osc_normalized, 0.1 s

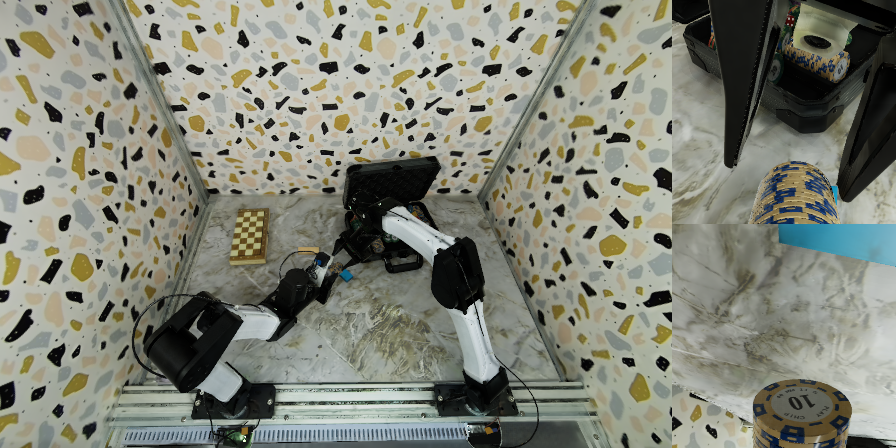R 358 38 122, -18 58 -80, -71 -64 -30, 47. L 320 71 118, 76 -55 -34, -59 -81 -1, 40. Camera -136 69 877, 65 -2 -76, -1 -100 2

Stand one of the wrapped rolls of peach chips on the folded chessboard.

[0.002, 0.001, 0.004, -0.002, 0.004, 0.000, -0.09, 0.000, 0.000, 0.000, 0.000, 0.000, 0.000, 0.40]
